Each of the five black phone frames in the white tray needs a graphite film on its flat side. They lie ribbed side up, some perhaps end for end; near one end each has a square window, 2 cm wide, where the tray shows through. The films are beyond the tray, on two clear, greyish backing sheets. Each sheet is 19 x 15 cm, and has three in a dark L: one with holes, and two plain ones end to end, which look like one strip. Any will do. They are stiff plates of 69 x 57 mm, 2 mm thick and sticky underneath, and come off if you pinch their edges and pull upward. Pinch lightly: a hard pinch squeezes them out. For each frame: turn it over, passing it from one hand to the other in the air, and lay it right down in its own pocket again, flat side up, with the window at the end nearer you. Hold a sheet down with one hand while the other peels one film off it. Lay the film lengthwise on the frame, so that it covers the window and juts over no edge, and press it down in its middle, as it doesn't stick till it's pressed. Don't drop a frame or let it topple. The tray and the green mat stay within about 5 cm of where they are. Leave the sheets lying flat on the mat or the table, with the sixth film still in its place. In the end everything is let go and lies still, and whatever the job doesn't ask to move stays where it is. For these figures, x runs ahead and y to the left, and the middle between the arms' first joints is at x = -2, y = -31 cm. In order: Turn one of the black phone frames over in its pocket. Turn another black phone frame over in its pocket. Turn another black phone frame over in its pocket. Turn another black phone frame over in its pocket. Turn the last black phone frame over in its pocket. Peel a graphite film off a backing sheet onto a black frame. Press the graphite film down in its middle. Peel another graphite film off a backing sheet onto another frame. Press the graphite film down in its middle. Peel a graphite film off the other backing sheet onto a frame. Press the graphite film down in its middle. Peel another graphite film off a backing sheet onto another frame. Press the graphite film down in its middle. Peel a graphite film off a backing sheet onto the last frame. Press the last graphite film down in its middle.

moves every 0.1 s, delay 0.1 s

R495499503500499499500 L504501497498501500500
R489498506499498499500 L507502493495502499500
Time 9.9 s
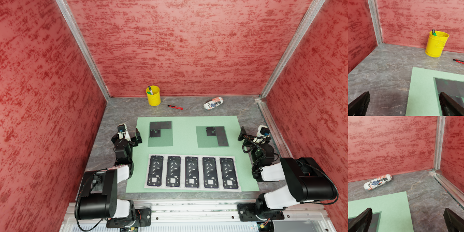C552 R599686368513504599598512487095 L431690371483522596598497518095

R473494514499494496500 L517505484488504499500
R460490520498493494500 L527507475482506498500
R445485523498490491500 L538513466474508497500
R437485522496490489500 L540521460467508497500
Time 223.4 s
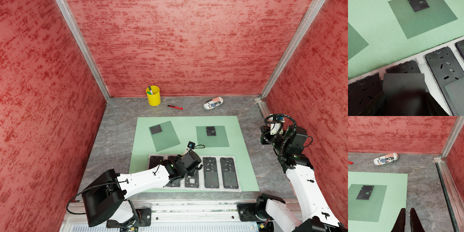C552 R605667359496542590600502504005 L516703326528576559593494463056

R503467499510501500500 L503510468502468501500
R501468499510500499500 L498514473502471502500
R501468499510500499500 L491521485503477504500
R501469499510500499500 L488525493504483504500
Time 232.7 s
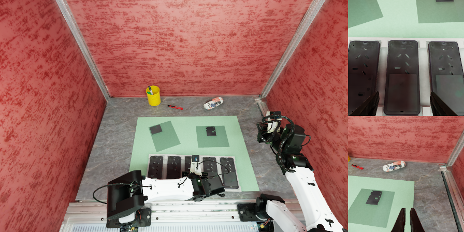C552 R593663360487537592599501514005 L518704316502577564600500496074

R431529512496490498500 L464494548492494498500
R432527513497491498500 L463498552491495497500
R433525514498492498500 L464500553491497496500
R432523515498492498500 L467500553491498495500
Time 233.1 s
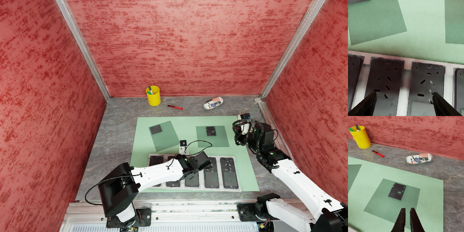C552 R567675362471546584595499533005 L504704332494583556600501509077

R431520516499491499500 L470498553491499494500
R428513519500491501500 L473497556491499494500
R425508520502490502500 L475498558491499494500
R423508520501489502500 L473502556490499495500
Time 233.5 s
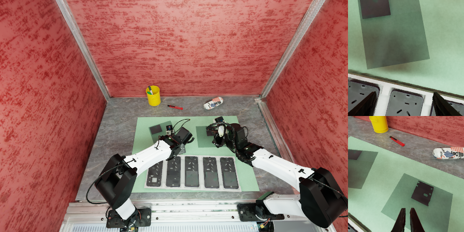C552 R544688365462555575589498546005 L491704351492588547598499519077

R422511519500488502500 L471503554489499496500
R421514517499488502500 L470503553489498496500
R421516515498487501500 L469503553489498496500
R420519513497486501500 L467503551489497496500
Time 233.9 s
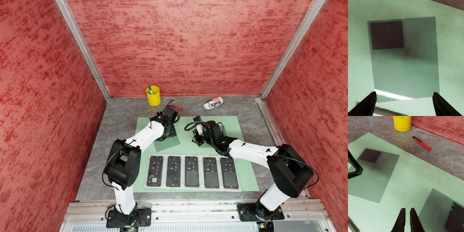C552 R519695370453557567581498558005 L480705372493593537596497527077

R431518510497487501500 L468504546489497497500
R442521505496488500500 L471505540489497497500
R463524500496491499500 L479510526490499498500
R477527497497494499500 L486515514491500498500
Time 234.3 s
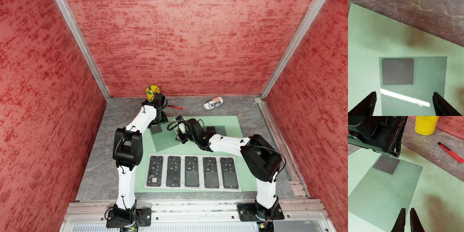C552 R496702375445558560574500568005 L468706393494596529594496534077

R489527496498496499500 L494521501493501499500
R492523497499497500500 L499525497495502499500
R493516497500497501500 L501521498
R493511496500497501500 L501519499
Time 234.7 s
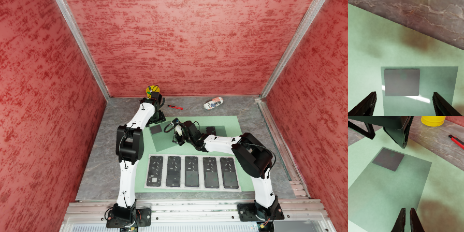C552 R495709375445560558573501568005 L466711392494597522594498534077

R495509495499497501500 L501514502
R495508495499497500500 L501510502
R496509494499497500500 L500507502
R496509494499497499500 L500506502
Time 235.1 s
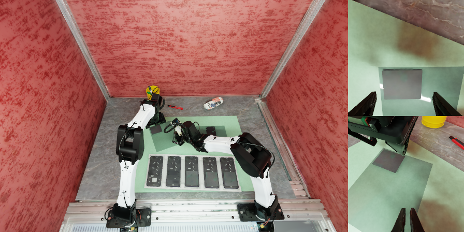C552 R494709376444559558573501569005 L466713392495597522594498533077

R497510494499497499500 L500506502
R497509495 L500506502
R498506496 L500505501
R499502498 L499504500
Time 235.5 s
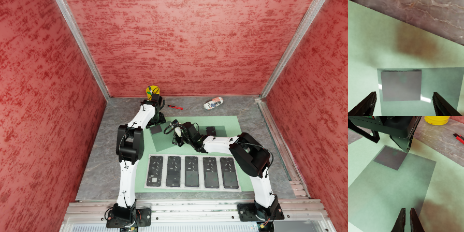C552 R494711374443560557571501570005 L466714393495597522594497533077

L499502500
hold
hold
hold
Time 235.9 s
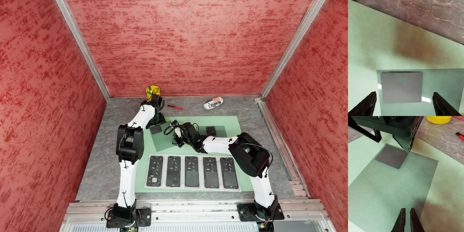C552 R494712374443560556571501571005 L466715393495597522594497533077

hold
R498501500 L500502500
R497503499 L500505500499499501500
R495507499499500499500 L499509499
R495511499 L499512499497499501500
R498514500498500498500 L499508499
R499512501498501498500 L499504500
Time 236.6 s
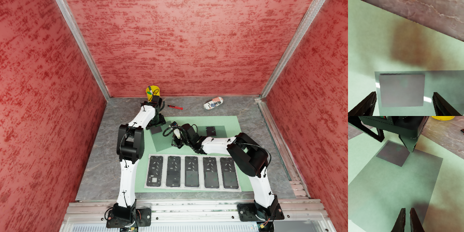C552 R493715372443562554570501572005 L466719392495598519594499533077

R499506503 L500497502
R499504503 L500494503
R499504503 L500494503
R499504503500501500500 L500494503
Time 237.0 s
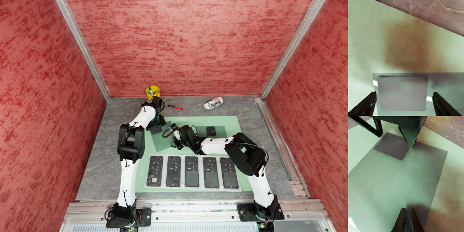C552 R493718372444563554570501572005 L466720392495598519594499533077

R500505502 L500494503
R501507500 L499496502
R502507500 L499497500
R503508499
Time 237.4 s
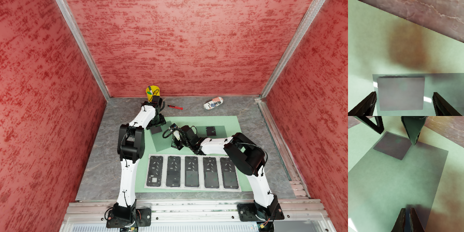C552 R493718372443562554570501572005 L466718393495598520594498533077

R503508499
R503508499
R503508499
R503508499
